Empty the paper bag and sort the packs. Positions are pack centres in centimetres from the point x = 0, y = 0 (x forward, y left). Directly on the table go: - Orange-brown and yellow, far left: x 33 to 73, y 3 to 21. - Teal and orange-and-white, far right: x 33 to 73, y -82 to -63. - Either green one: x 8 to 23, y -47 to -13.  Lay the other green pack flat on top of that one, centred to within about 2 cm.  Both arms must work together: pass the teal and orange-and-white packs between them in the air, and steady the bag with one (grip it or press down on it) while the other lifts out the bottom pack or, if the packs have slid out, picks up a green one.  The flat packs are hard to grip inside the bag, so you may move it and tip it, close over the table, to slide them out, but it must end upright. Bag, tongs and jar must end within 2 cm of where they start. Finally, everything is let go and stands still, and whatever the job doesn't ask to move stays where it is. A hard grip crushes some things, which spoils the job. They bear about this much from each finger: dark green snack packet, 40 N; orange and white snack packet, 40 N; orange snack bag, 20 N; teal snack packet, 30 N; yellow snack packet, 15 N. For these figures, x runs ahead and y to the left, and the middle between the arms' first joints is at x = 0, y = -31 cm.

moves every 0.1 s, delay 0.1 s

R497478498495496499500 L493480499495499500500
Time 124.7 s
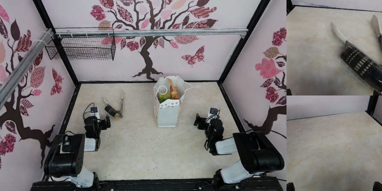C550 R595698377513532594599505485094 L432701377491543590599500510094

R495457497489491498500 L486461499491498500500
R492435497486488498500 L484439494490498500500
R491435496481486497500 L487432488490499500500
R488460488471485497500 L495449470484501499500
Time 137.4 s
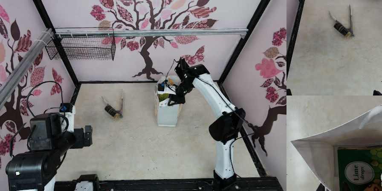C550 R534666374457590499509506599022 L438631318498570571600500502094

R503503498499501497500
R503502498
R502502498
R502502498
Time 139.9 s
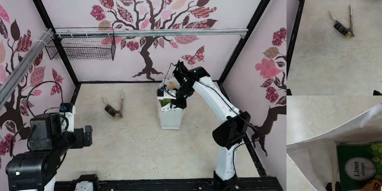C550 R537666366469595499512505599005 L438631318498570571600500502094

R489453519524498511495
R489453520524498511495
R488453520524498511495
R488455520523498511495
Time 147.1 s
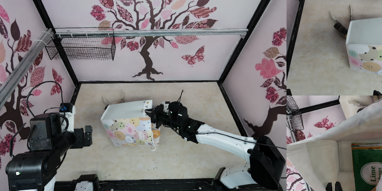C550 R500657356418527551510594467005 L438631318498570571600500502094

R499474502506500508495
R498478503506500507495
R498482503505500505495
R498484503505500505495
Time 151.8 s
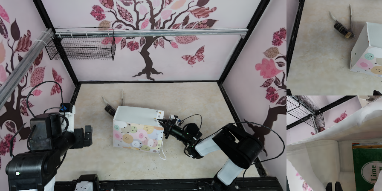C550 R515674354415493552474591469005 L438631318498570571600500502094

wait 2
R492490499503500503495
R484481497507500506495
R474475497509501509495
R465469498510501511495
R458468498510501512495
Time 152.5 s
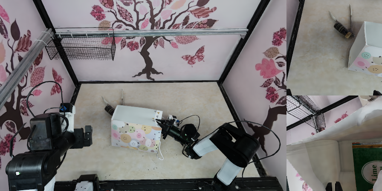C550 R511674354416492553473591470005 L438631318498570571600500502094

R456468498509501513495
R463468498509501513495
R462468498508502514495
R460468497508503514495
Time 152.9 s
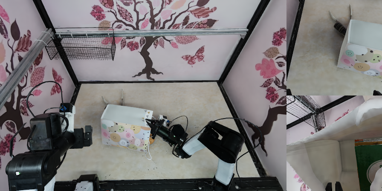C550 R498675355417489555470591472005 L438631318498570571600500502094

R464468497508502514495
R462468496508503515495
R461468496508504516495
R464468496508503516495
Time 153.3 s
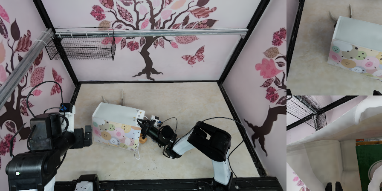C550 R486675356420486559466590475006 L438631318498570571600500502094

R463469495507504516495
R463469494507504517495
R466469494507504517494
R469471493507503516494
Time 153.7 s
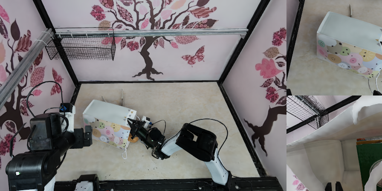C550 R474675357425481564460589479006 L438631318498570571600500502094

R474474492507502516494
R475476492507502515494
R482476490507500514494
R485478488506499513493
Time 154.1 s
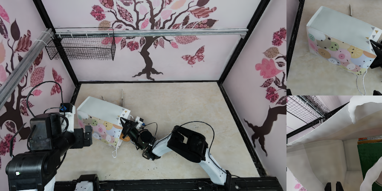C550 R466675358431476569454587484007 L438631318498570571600500502094

R486480487506498512493
R485481487506497512493
R485482486506496511493
R485483485506496511493
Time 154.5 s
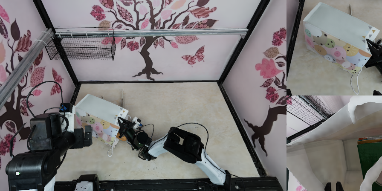C550 R463675359435474571451586486007 L438631318498570571600500502094

R485484485506496511493
R484485485506496510493
R486486484506495509493
R489486484506494509493
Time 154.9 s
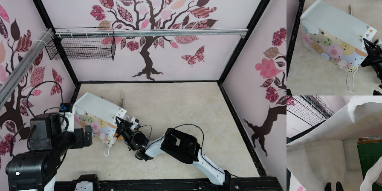C550 R460674359438471573448585489007 L438631318498570571600500502094

R491486484505494508493
R492486484505493508493
R492486483505493508493
R492486483505493508493
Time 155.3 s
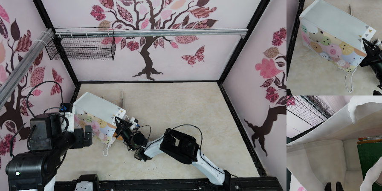C550 R460674359438471573447584490007 L438631318498570571600500502094

R493486484505493508493
R495486485505494507493
R497486486504494507494
R499486488503495507494
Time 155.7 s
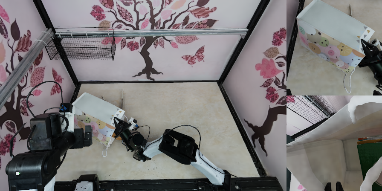C550 R458674358437469572447584490007 L438631318498570571600500502094

R500486489503496507494
R501487490503496507494
R501486490503497507494
R502487492502497507494
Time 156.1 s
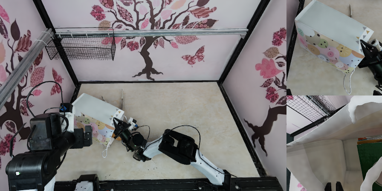C550 R457674357436469570447584490007 L438631318498570571600500502094

R504487494502498507494
R505487497502499507494
R507487500502501507494
R509487501501502507494
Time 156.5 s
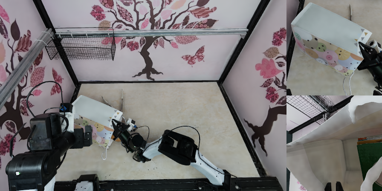C550 R456674355434468568448584488007 L438631318498570571600500502094

R509487501501502507494
R509487501502502507494
R508487501502502507494
R508487501502502507494
R508487501502502507494
R508487501502501507494
R508487500502501507494
R507487500502501506494
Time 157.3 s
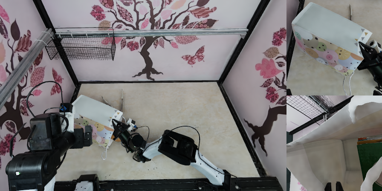C550 R456674356434468568447584488006 L438631318498570571600500502094

R507486499503501506494
R507486499503501506494
R507486499503500506494
R509481499503499502494
R510477499503497499494
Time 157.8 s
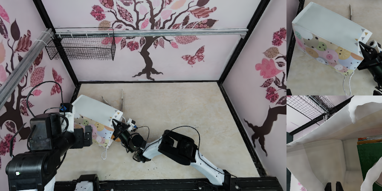C550 R456674356435468569447584488006 L438631318498570571600500502094

R513475499502496495494
R512472499502494491494
R514471502503494489494
R515470503504494488494
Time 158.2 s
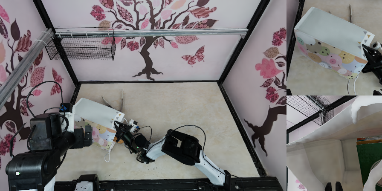C550 R459674352429473565452586483006 L438631318498570571600500502094

R518470506505495488494
R520471507506497488494
R518475507506498489494
R514480507507499489494
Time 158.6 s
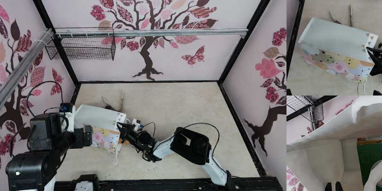C550 R463675350421483559464591478006 L438631318498570571600500502094

R510481508507501492494
R507485508506502491494
R507489509506502491494
R507491509505502490494
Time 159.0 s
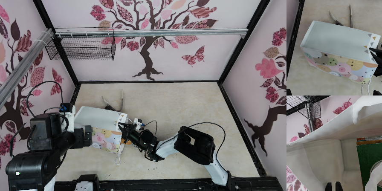C550 R464674349419485556469593479006 L438631318498570571600500502094

R506494508505502489494
R505497508505502488495
R505499507505502487495
R505500508504502488495
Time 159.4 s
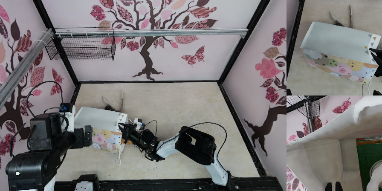C550 R464674348418486555470593480005 L438631318498570571600500502094

R505500508504503488495
R505500508504503489495
R505500509503503489495
R506500510503503489495
R506500510503503489495
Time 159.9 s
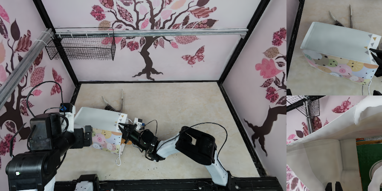C550 R464674348418487555472594481005 L438631318498570571600500502094

R504500508503503490495
R504501509502503493495
R503502508501503495495
R503502508500503497495
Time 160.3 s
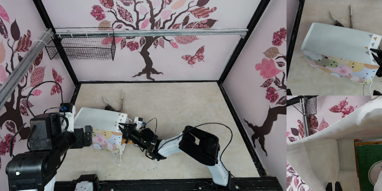C550 R465674348416491554478596483005 L438631318498570571600500502094

R503502508500503498495
R502503507500503498495
R502503506500503499496
R502503506500503499496
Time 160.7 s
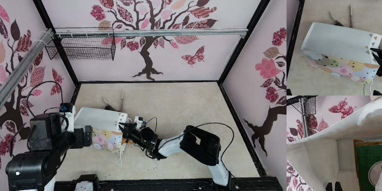C550 R465673348416491554479596483005 L438631318498570571600500502094

R502502506500503499496
R502502505
R501502505
R501502504
R500502503
R500501502
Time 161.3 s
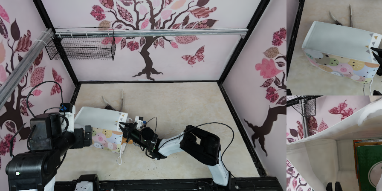C550 R465674349417492555480597484005 L438631318498570571600500502094

R500501502
hold
hold
hold
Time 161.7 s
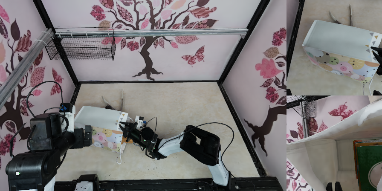C550 R466674350417492556480597484005 L438631318498570571600500502094

hold
R499500499500499500514
R499498499500499500512
R499497499500499500509
R495500491499496499500
R505499485499494500500
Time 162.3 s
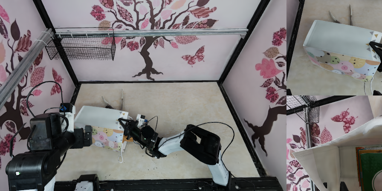C550 R467673353420492560479597486016 L438631318498570571600500502094

R516499481499494500500
R529494479502492498500
R537488480505490496500
R525487483505490498500
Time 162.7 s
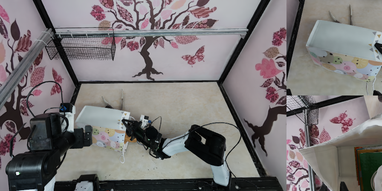C550 R474673352421495561482597485016 L438631318498570571600500502094

R517486481509488495500
R510488475513484492500
R509489470517481488500
R508483470520480488500
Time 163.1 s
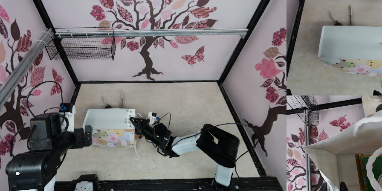C550 R483671353419497559491599492016 L438631318498570571600500502094

R505478472523480488504
R503475471525480489500
R502477470526480489506
R502480468526479488500
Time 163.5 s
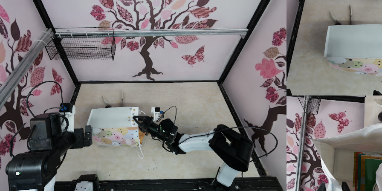C550 R487666353414500552506599510020 L438631318498570571600500502094

R503484467525479487506
R503486466525478487500
R504491465524478486508
R503496464524477486506
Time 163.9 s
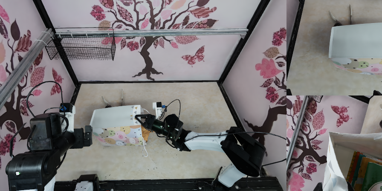C550 R491662351410503543519593531029 L438631318498570571600500502094

R503502464523477485509
R504505464522478484506
R504509464522479484509
R504512465521479484506
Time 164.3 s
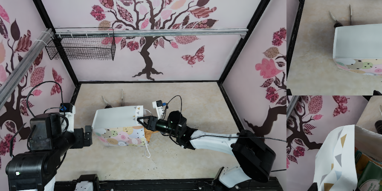C550 R494664348407513534530581551040 L438631318498570571600500502094

R503515467521480483510
R502516469520480484508
R499513471515482488500
R497510472514482489508
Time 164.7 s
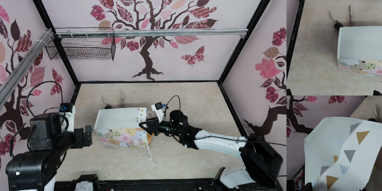C550 R497668345408524530539563567051 L438631318498570571600500502094

R496508472515481488508
R494505473511482491500
R494503473512481490508
R495503474514481488508
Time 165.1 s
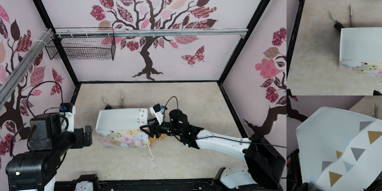C550 R499670344409532528541547578061 L438631318498570571600500502094

R495501474516480487513
R495500474516480486509
R495498474517480486514
R496497475517480486510
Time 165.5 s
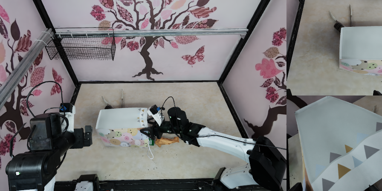C550 R500670343413541526539526588077 L438631318498570571600500502094

R495498474517479486514
R495502471516478485509
R496515470507482486505
R499528470498486487500
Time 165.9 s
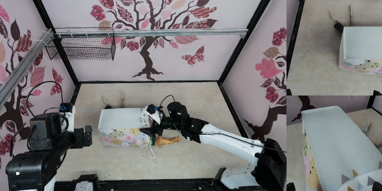C550 R499662344414542528531501595092 L438631318498570571600500502094

R499531471492489490500
R497528472490491493500
R496525473489491494500
R495523473488491495500
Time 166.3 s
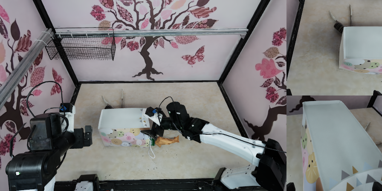C550 R500664343416546528527491596092 L438631318498570571600500502094

R496521476489492496500
R497517482491494497500
R498514488493496498500
R499512493494498499500
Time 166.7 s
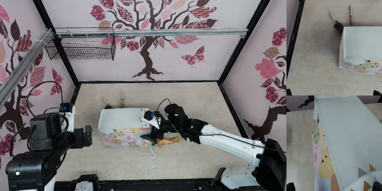C550 R499666337416550520521496598092 L438631318498570571600500502094

R500509496496499499500
R501506498
R501503500
hold
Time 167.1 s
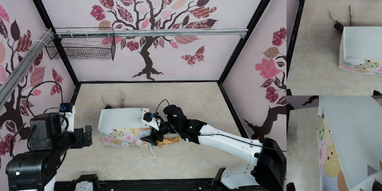C550 R499669336416552517519500598092 L438631318498570571600500502094

hold
hold
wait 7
R508486501501507500500 L509500505500507500500
R515473500501513500500 L518500511499514500500
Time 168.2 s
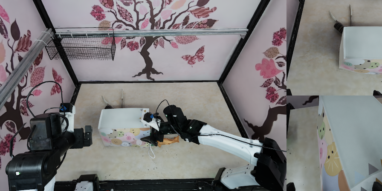C550 R499669336416552517520500598092 L438631318498570571600500502094

R516472500500513500500 L518500511499514500500
R524467497502512501500 L521501515499516500500
R530468498502511501500 L523500516499517499500
R532469498502509501500 L524499515500517499500
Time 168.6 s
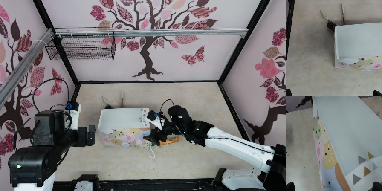C550 R504663335419552525529500596092 L442632321506572570600501490094

R538475504502510500491 L525499515499518499500
R543484512502512499491 L526499515499518499500
R547490516502514497494 L527499515500519499500
R535495510501510497500 L521496511501514499500
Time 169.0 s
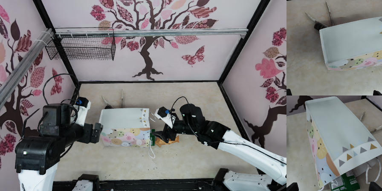C550 R515656337421550535539498592084 L449633325517574565597500475094

R535500509501510496491 L521496510502514500500
R538504511501510496491 L523496510501515500500
R546504514502513496495 L527497512500518500500
R534500509503509497500 L521497510501514499500
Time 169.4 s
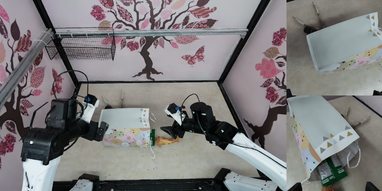C550 R526655341426551544550497587076 L454634328525575561593500462094

R533499507503509497490 L522497511501514500500
R536501508502511497490 L525498509501515500500
R546503511502515496495 L529499511500518500500
R534501507502511497500 L522499510500513500500
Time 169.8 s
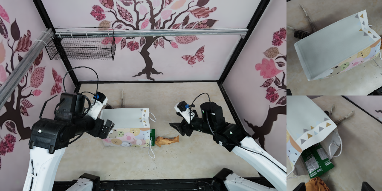C550 R538655345433551553560495580066 L460635331531577555587500451094

R534499505502511498493 L525500511500514501500
R537500505502513499493 L530501510500516502500
R540500505501515499500 L531500510501517502500
R541499503501516500493 L534502512500518502500
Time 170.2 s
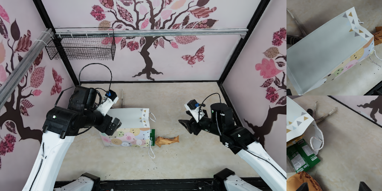C550 R549655348441550563570494571060 L468639335536581547579500439094

R542499503501518501493 L538504511500519503500
R536502502500516501500 L535502508500517502500
R534502501498516502495 L537503506500517501500
R533502501498517503495 L539504504500517501500
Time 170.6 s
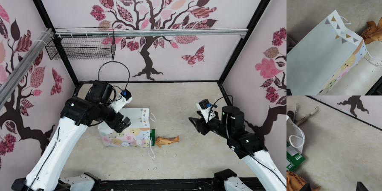C550 R560655349451548572580493559054 L477642339539584538569501428094

R531502501498517503500 L538503503500517501500
R530503499498517504495 L542506501499517502500
R530503500497517505495 L542507500499517502500
R531504500497517505500 L543507498499517502500
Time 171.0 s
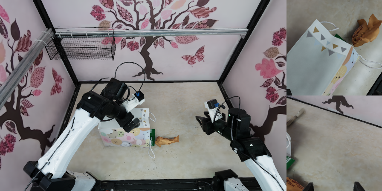C550 R570655350462548579590497544047 L490646340541586529556501417094

R529504500497517506500 L542510495499516502500
R527503499497517506500 L541511493498516502500
R525504499497516506500 L539510492498515502500
R519503499498513505500 L529505494499511501500
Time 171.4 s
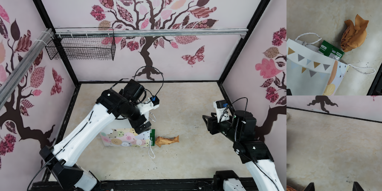C550 R578656350473547584596503529046 L503651339541589520541501409094

R512502498499508503500 L524505493499509500500
R507500498499505501500 L521503492499508500500
R506498498500504500500 L521503491499508500500
R505498498500503500500 L520504492499508500500
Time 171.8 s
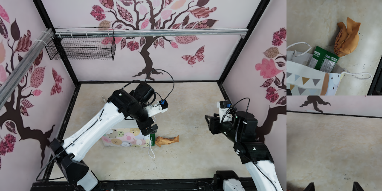C550 R581657350477548585597507523046 L510654338541590515534501406094

R505498498 L516504493499507500500
R504498499 L513502494499506500500
R502498499 L512501495499505500500
R501498500 L512501494499505500500
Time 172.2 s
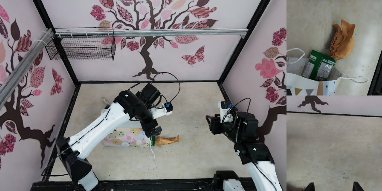C550 R582657350479548585598507520046 L514656337541591513529500404094

R500498500 L512501494499505500500
R500497500 L512501494499505500500
R500497500 L509500495499504500500
R499497500 L506499496499503500500
